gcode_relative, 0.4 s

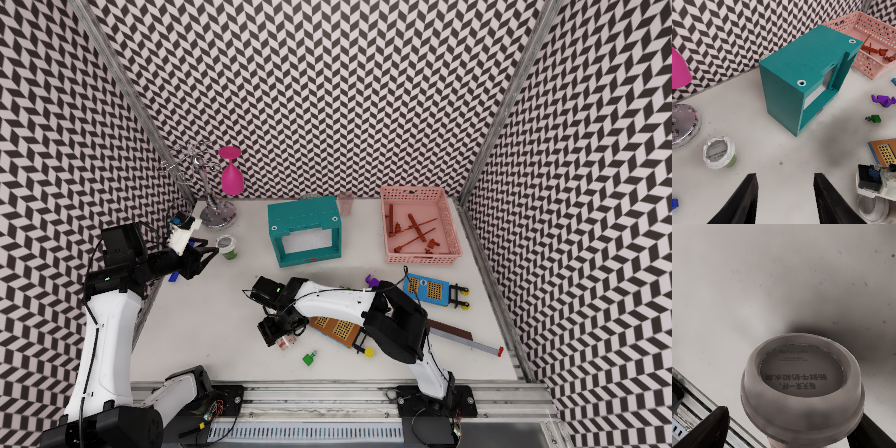R 160 115 54, -6 30 -95, 59 -76 -27, 79. L 296 278 287, 71 -49 -50, -57 -82 0, 38. Camera -119 -55 878, 64 1 -77, 0 -100 -1

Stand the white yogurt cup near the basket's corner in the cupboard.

T1 G91 G1 X-0.6 Y-0.1 Z-3.6 A-0.1 B0.2 C0.1 S78.2
T2 G91 G1 X0.0 Y0.0 Z0.0 A0.0 B0.0 C0.0 S38.7
